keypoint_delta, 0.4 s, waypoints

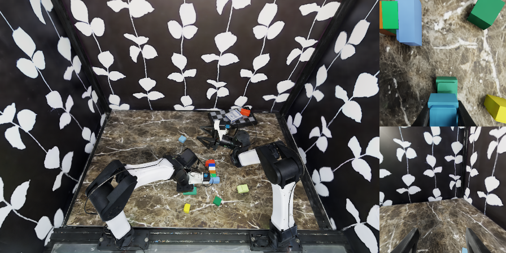R 62 685 527, -95 -16 26, 26 2 97, 59. L 15 847 337, 34 94 1, 0 1 -100, 31. Camera 898, 1 77 64, 100 -1 0

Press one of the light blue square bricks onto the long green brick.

R500499500498502497501501505 L500505499495502527496503466
